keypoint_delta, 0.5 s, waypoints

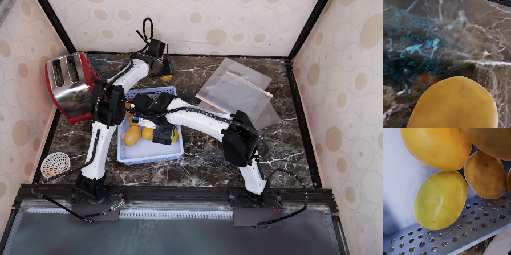R -83 805 420, 2 96 29, 16 -29 94, 93. L -116 869 757, 21 83 52, 96 -29 7, 56. Camera 940, 1 89 46, 100 -2 0

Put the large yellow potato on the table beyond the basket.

R499506498508501496508497505 L499518513463506504541483510
